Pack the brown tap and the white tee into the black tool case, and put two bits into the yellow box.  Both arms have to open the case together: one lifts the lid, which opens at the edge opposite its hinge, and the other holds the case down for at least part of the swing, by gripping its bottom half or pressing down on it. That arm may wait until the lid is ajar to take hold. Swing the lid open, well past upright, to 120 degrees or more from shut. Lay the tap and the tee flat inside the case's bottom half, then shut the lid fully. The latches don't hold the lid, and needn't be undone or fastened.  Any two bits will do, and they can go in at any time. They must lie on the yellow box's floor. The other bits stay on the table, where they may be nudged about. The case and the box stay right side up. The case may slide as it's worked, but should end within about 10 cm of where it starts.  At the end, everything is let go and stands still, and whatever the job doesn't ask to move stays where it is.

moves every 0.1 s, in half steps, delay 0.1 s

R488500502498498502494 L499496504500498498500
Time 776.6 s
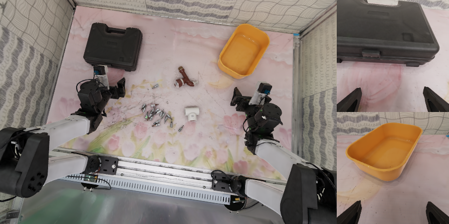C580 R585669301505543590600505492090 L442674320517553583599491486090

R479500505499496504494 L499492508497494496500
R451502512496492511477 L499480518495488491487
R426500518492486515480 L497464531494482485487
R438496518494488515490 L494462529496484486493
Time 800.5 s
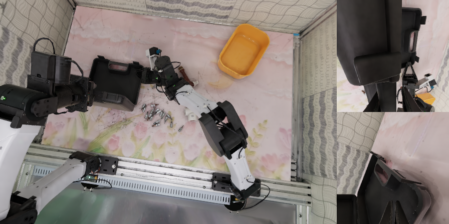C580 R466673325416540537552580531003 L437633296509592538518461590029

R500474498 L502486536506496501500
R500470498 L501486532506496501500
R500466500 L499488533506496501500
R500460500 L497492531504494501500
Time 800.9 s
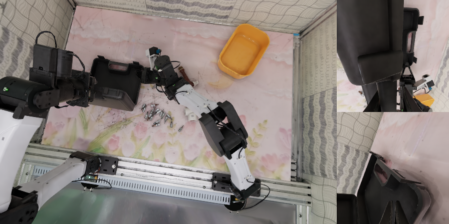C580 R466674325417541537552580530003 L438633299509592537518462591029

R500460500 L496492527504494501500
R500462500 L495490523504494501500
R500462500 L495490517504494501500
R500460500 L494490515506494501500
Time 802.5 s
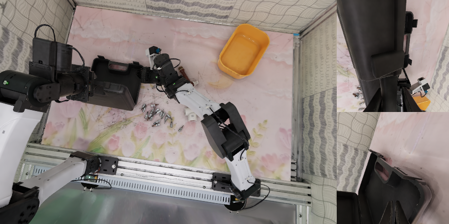C580 R466671324417543536554579529003 L437632303508592540516460590029

R497486507505500503500
R499492504
R498494502
R500496502
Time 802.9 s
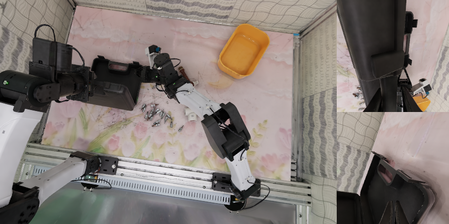C580 R466670325417542536553579530003 L437632303508592540516460590029

R500496502
hold
hold
hold
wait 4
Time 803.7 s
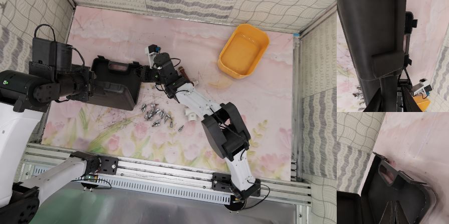C580 R466669325417541536553579531003 L437632303508591540516460590029

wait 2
R506494497 L498496486494500501500
R513488494 L494492475488500502500
R530470485 L493474471488500502500
R545462477 L494464473488500502500
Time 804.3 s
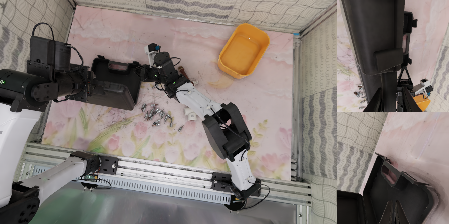C580 R466665325416539537551580532003 L437629302507592538516461591029

R570454483500506498500 L494454475490500504500
R587450499504512497500 L494448477491502505500
R587458511506516497507 L500462476489504508500
R579466516507516495507 L507476477489508510500
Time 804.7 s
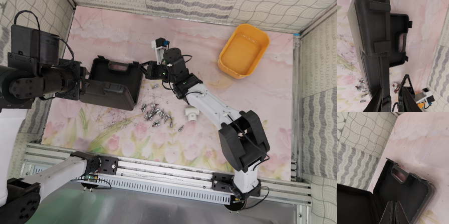C580 R477651324417535542551579534005 L436619301506592539516461591029

R570476518505516495505 L512488476488512512500
R548502511501512494500 L509498480489510510500
R551502512501512494510 L522500482492512511500
R557498515501514494510 L534502483492518511500
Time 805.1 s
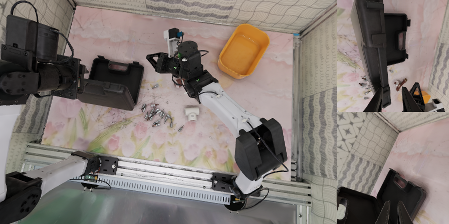C580 R484641327418531549551578536014 L438616300504593536521464591029

R568486522503518495506 L550500484492522513500
R555494518501514496500 L535502489494516511500
R555492518501514496508 L539508488496516511518
R555494518501514496508 L548512486498518510518
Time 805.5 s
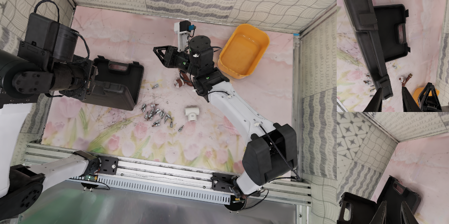C580 R493633331421527555552577537023 L446616299504594534532466589037

R562488523503518495505 L565512490498522510511
R551498518501514496500 L550512494497516507500
R553492518501516496500 L542514496499512506515
R556490520501516496500 L540516494499514506515
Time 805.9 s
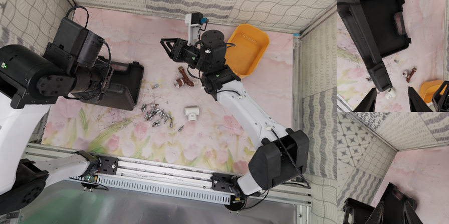C580 R500627333424523561554575538027 L455617298504594533542468585054

R565480524504518497500 L551518492501518506508
R554490522502516498500 L540516496499514504500
R554484524504516497500 L536518498499512506510
R555476526504516497500 L536518494499512506510
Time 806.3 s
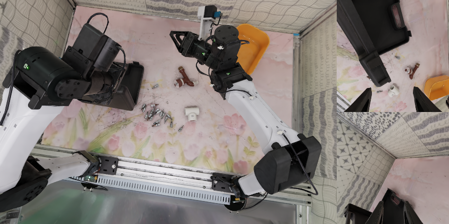C580 R508621336428520567556574537027 L461619297505595532549470582066

R561464531506516499500 L543520493499516506506
R551472527506514499500 L535516492501512504500
R555468526506516499500 L536518494501514506509
R554468524506516499500 L539522492499516508509
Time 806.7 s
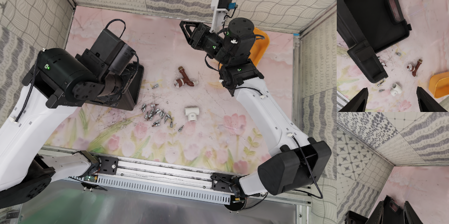C580 R516614340432516572557573537027 L467621296505595531555471578075

R555470526506516499500 L541526492500516510505
R557468528506516499500 L554534485498522512509
R557470526506516499500 L566536482498528512509
R542484520502512500500 L554530483498524510505
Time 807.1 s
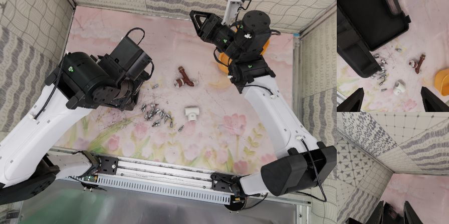C580 R523606343436511576558572538027 L475625293503595529564475573088

R529498516500510498500 L558534485498526510500
R520506513498508498500 L563536486500528512500
R518508511498508498500 L572540483500532514500
R518512511498508498500 L558532485500528512500
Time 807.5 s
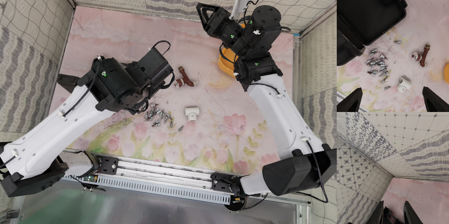C580 R525603344438509578559571539027 L486631291502596527574480564089

R516512512496508499500 L555534487500528512500
R514512510496506499500 L557534489502530512500
R512512510496506499500 L571542487502534514500
R511514508496506499500 L556538485500528512500
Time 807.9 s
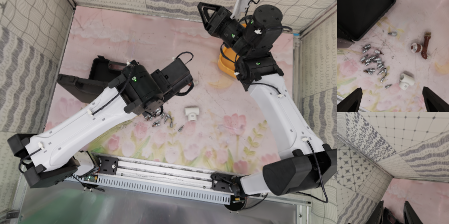C580 R526603344438509578559571539027 L496636289501596527582484554089

R509516509496506499500 L556542485500528512500
R509516509496506499500 L556542485500528512500
R507516507 L566548484500534512500
R505514505 L552544484500528512500
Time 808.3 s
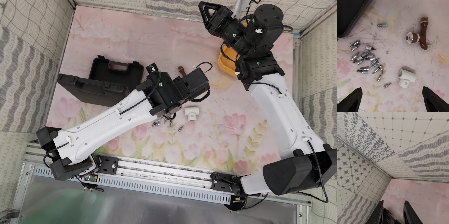C580 R527603345440510579560571537027 L506642287501596526589488543089

R501512504 L552548484500530512500
R498512502 L554546485502532512500
R498510502 L567552486502536512500
R498510502 L554548483500530510500
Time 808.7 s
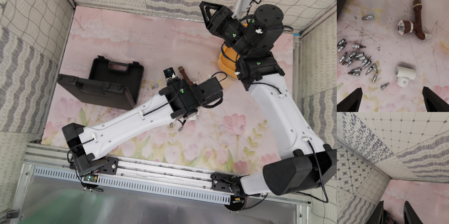C580 R528603345441510580560571536027 L515649285500597526595491531089

R498510502 L550552484500530512500
R498510502 L544550485500530510500
R498510502 L548548484502530510500
R498510502 L542546481502528510500
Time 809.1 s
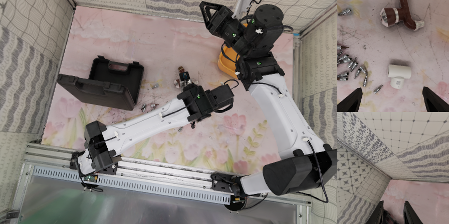C580 R528603345441510580560571536027 L523656284501597526598494519089

R498510502 L532542483500524510500
R498510502 L524534486499518508500
R498508502 L518530487499516508500
R498508500 L514528486499514508500
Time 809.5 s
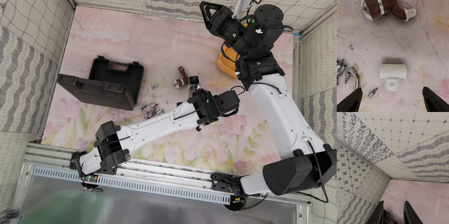C580 R528603345441510580560571536027 L528661283500597526599497511089

R498508500 L512528484499512508500
R498506500 L510524486499510508500
R498506500 L508524487499508506500
R498506500 L506526487499506508500
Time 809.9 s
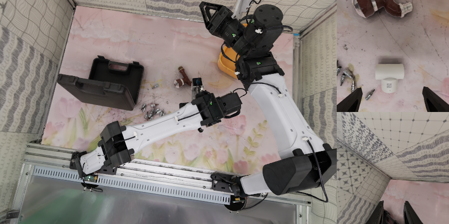C580 R528604345441510580561571536027 L530663282500597526600498508089

L503528483499504508500
L504526485499504508500
L500522486499504508500
L498516490499504506500
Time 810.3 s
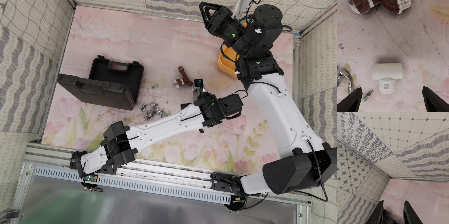C580 R528604345441511580561571536027 L531665281499597525600499507089

L496512490499504506500
L496514490499502506500
L496512490499502506500
L496512490499502506500
L495508493
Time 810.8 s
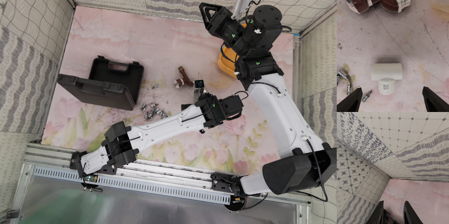C580 R528605345441511580561571535027 L531666280498597525600500507089

L493504497
L496500499
hold
hold
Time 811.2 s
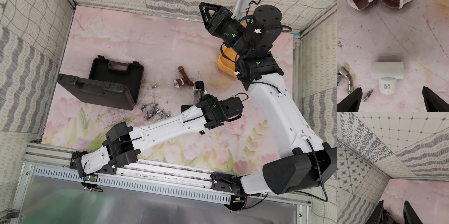C580 R528605345441511580561571535027 L530667279497597525600502506089

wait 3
L499510504
L497518505
L491538509
L488550512500498498500
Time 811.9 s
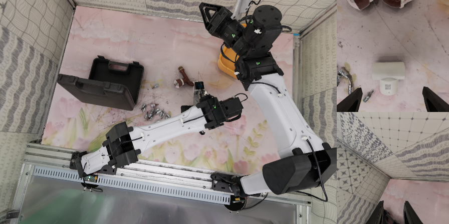C580 R528605345441511580561571535027 L529669279495597524600503506089

L492538513
L501522520503498491500
L511506521504498487500
L509504517504498489500
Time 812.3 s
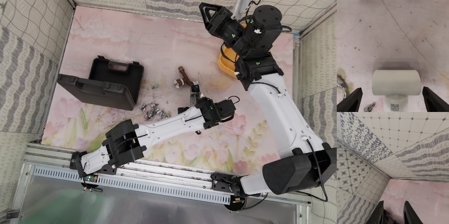C580 R528605345441511580561571535027 L527678280493597524600505507089

L506506515503500491500
L504506514503500493500
L502506516503500493500
L500508512
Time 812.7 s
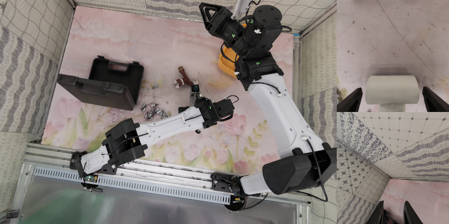C580 R528605345441511580561571535027 L528680281495597524600503507089

L498510512
L500510514
L500506512
L500502512501500496494
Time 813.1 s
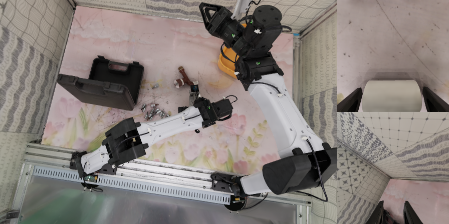C580 R528605345441511580561571535027 L528681282496597525600503507089

L497502509502500498494
L497500507
L497500507
L497500507
